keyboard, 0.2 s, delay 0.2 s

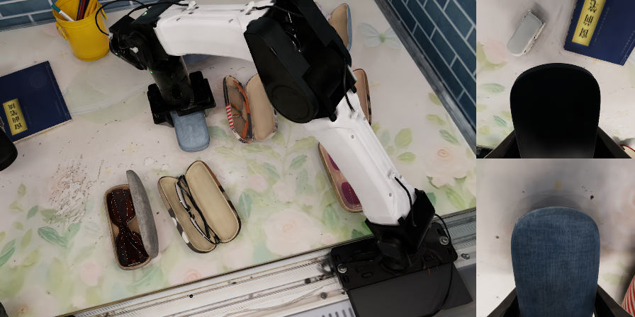R -106 664 492, 9 99 11, 96 -11 25, 63. L -436 564 388, 5 100 4, 72 -6 69, 63. Camera 694, -1 86 51, 100 1 0

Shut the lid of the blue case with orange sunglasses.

R> f3 x18 L> x18
